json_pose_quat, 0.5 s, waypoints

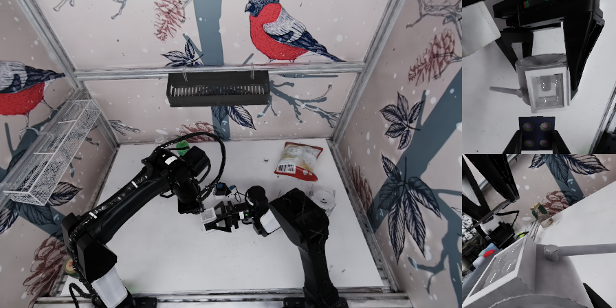R 257 34 125, -26 97 0, 78 20 -59, 78. L 261 74 207, 2 -14 -99, -98 -18 0, 28. Camera -97 -62 895, 65 2 -76, 0 -100 -3
{"right": {"position": [0.257, 0.034, 0.125], "rotation": [0.665, -0.585, -0.400, -0.236], "gripper": 0.078}, "left": {"position": [0.261, 0.074, 0.207], "rotation": [0.048, 0.765, -0.640, 0.055], "gripper": 0.028}}

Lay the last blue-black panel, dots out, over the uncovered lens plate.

{"right": {"position": [0.256, 0.034, 0.125], "rotation": [0.665, -0.584, -0.400, -0.236], "gripper": 0.066}, "left": {"position": [0.256, 0.056, 0.211], "rotation": [0.044, 0.794, -0.603, 0.053], "gripper": 0.023}}
